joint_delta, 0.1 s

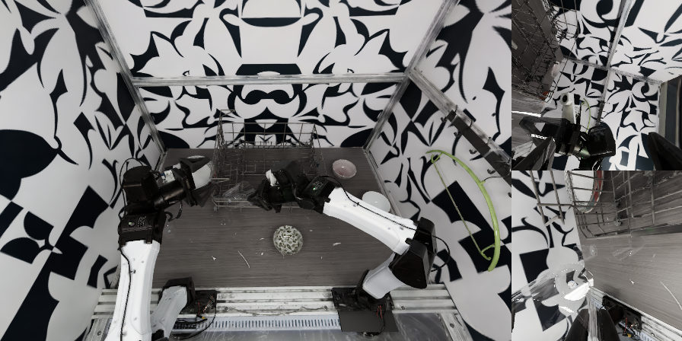R joints 50 92 84 -33 -18 74, 260 74 258, 24 74 -63, -17 -60 -78, 7. L joints 8 52 62 -23 53 -93, 271 200 384, 65 -74 -15, 30 7 95, 87. Camera -120 67 885, 63 -1 -78, -2 -100 0

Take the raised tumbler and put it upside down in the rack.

R424473431778370630493 L498502495504500498500
